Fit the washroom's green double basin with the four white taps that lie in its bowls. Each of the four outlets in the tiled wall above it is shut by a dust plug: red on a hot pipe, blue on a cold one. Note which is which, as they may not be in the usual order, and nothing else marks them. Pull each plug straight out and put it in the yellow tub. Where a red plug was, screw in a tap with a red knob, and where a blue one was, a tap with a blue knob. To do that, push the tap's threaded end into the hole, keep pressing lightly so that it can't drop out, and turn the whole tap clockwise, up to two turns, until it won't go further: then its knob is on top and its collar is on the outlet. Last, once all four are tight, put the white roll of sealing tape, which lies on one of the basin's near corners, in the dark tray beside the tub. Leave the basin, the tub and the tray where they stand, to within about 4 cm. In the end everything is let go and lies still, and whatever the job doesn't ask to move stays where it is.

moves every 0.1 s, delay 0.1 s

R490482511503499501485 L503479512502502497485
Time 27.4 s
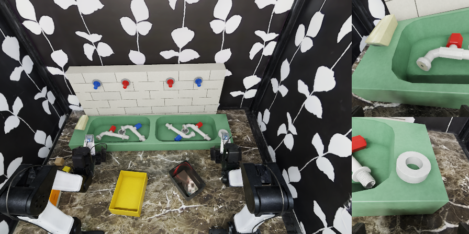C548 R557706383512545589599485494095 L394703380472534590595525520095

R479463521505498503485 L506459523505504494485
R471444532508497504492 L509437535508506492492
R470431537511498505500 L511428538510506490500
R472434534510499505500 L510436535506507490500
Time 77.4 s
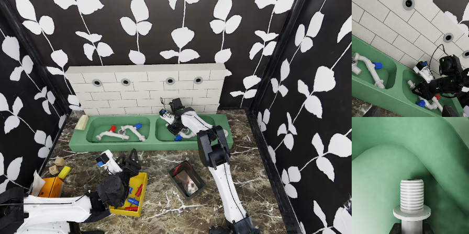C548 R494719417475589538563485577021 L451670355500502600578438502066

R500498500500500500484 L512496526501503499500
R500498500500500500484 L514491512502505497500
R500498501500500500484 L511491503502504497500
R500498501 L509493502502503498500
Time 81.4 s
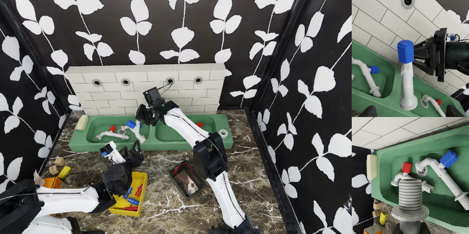C548 R450674402436566540572569501018 L453670363501502600578438501070

R497492503503502502490
R498492503504502502490
R498493502503502502490
R499494502503501501490
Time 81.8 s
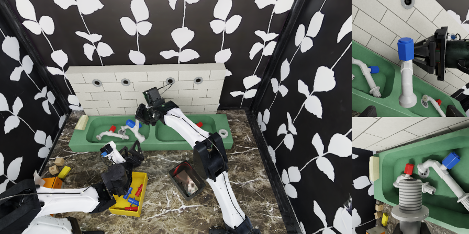C548 R450673402436565541571570501018 L453670363501502600578438501070

R499496502
hold
hold
hold
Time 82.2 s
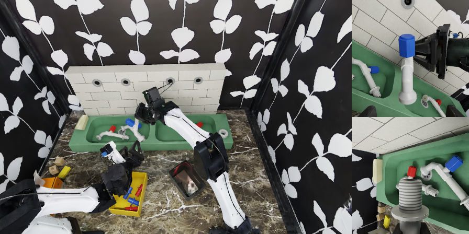C548 R450671403436563543571571502018 L453670363501502600578438501070

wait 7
L498507513501500499500
L497513526
L499512539
L503503540502502498500
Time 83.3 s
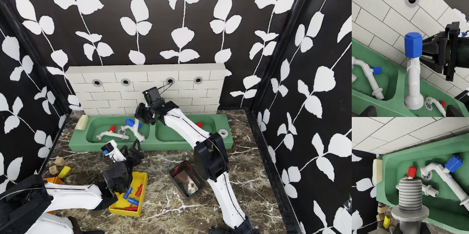C548 R450671403436563543571571502018 L452674368499504600579439503070

L507493531504504497500
L507492525504504497500
L506497521502503499500
L505499521
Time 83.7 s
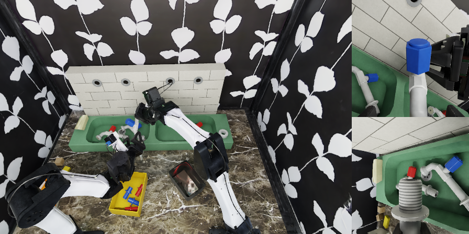C548 R450671403436563543571571502018 L452674379499502600577437502070

L504499518
L502501513
L501500510
L501500509
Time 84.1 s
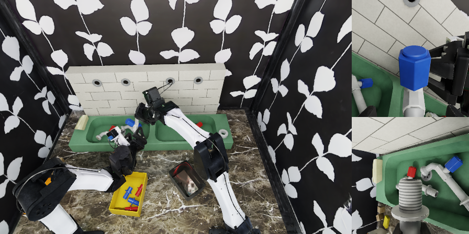C548 R450671403436563543571571502018 L453673384500501600577436501070

L501499510
L501501510
L500504510499501503500
L500505508498501503500
